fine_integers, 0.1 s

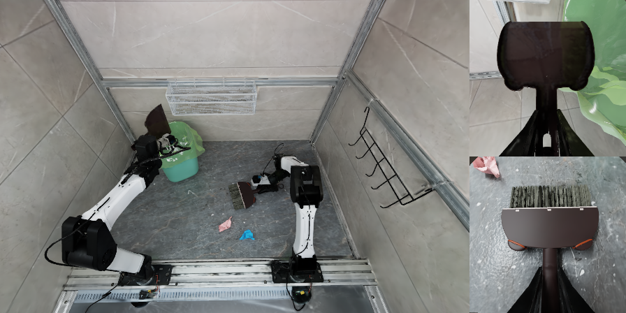R 382 -193 14, -15 62 -77, 97 24 0, 22. L 458 335 324, 84 51 -19, -16 -9 -98, 29. Camera -121 -51 902, 64 -1 -77, -1 -100 0
38168,-19287,1381,-15689,-19957,-5629,2176,45832,33456,32428,-15858,8916,-7309,2851

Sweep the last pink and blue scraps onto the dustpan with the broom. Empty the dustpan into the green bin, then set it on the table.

38106,-19406,1196,-15718,-20019,-5530,0,45449,33281,35956,-15445,7791,-8678,0
